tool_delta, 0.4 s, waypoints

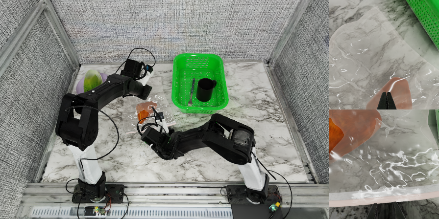R -35 849 461, -10 62 78, 99 -4 16, 15. L -110 754 618, 30 83 47, 85 0 -53, 0. Camera 863, -2 83 56, 100 3 0

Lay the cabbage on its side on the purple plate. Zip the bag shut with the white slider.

R510480496505504502485 L496497503501499500501
